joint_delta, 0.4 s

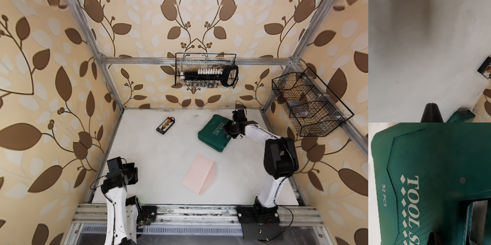R joints 9 111 78 -25 -9 52, 469 -201 85, 50 24 -83, -51 -70 -51, 0. L joints 22 38 26 -47 19 -79, 196 327 95, 59 -11 -80, 81 14 57, 0. Camera -125 61 893, 63 1 -77, 1 -100 0

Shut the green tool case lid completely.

R500518438547512497500
